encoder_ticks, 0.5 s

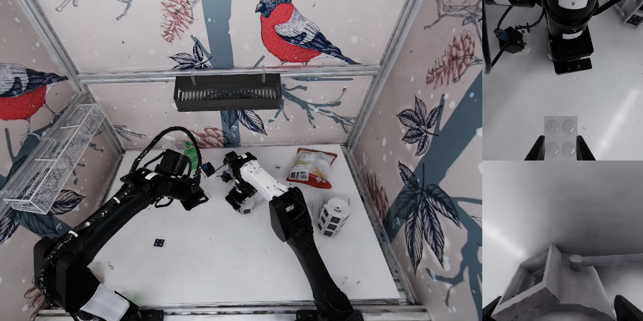R joints 33 145 132 -76 1 -15, 418 -46 38, 1 0 -100, 72 -69 0, 94. L joints -26 91 82 -50 16 24, 336 88 207, 32 -46 -83, -82 -58 1, 27. Camera -97 -62 895, 65 2 -76, 0 -100 -3
2422,3698,3548,1184,2054,1882,94,1754,3085,2984,1477,2233,2320,27

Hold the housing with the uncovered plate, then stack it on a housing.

2421,3701,3534,1192,2058,1887,95,1754,3085,2984,1476,2233,2320,23
